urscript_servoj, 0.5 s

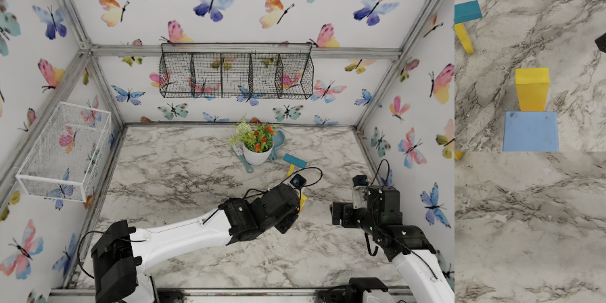R joints 1 46 38 -42 3 0, 238 -307 168, 66 -3 -75, -2 -100 2, 88. L joints -66 92 75 -24 -14 -13, 214 -100 236, 52 -59 -62, -75 -66 1, 28. Camera -101 85 885, 62 -2 -79, -1 -100 2
servoj([0.0174, 0.7992, 0.6681, -0.7362, 0.0510, 0.0084]) # right
rq_move(2) # right
servoj([-1.1595, 1.6000, 1.3144, -0.4114, -0.2450, -0.2222]) # left
rq_move(176) # left

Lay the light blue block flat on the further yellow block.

servoj([0.0113, 0.7798, 0.6733, -0.6852, 0.0211, -0.0032]) # right
rq_move(0) # right
servoj([-1.2025, 1.6429, 1.3349, -0.3717, -0.3388, -0.2773]) # left
rq_move(255) # left
